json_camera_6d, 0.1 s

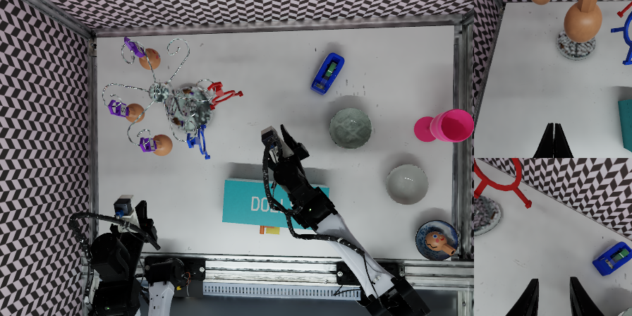R 108 -67 906, -23 -82 52, 83 -44 -34, 30. L -244 124 884, 6 -72 69, 100 0 -9, 0. Camera 1071, -10 2 -99
{"right": {"position": [0.108, -0.067, 0.906], "rotation": [-0.507, -0.355, -0.785, 0.831, -0.442, -0.337], "gripper": 0.030}, "left": {"position": [-0.244, 0.124, 0.884], "rotation": [-0.068, -0.694, -0.717, 0.996, -0.002, -0.093], "gripper": 0.000}}

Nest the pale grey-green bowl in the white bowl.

{"right": {"position": [0.186, -0.032, 0.927], "rotation": [-0.663, -0.615, -0.426, 0.748, -0.530, -0.399], "gripper": 0.030}, "left": {"position": [-0.244, 0.124, 0.883], "rotation": [-0.067, -0.693, -0.717, 0.996, -0.001, -0.092], "gripper": 0.000}}
